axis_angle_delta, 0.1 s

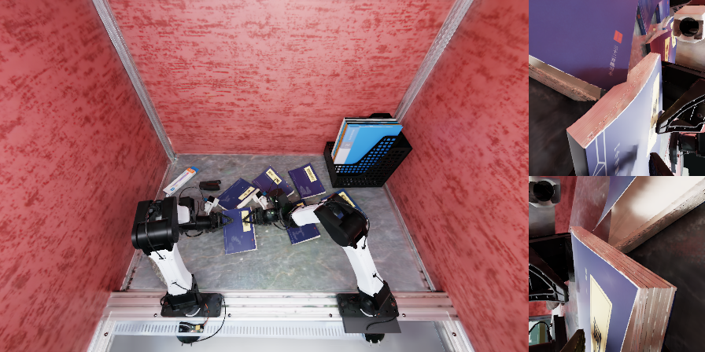R 318 126 35, -2 91 -42, 31 -39 -86, 38. L 307 208 40, 23 -88 -41, -13 -45 88, 38. Camera -119 62 883, 63 -1 -78, 0 -100 1

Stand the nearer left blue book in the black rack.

right position: -0.5 0.5 3.4; rotation: 0.78 -0.57 0.26 16.8; gripper: 2.6
left position: -0.4 -0.2 3.1; rotation: -0.47 -0.84 -0.26 18.6; gripper: 2.6
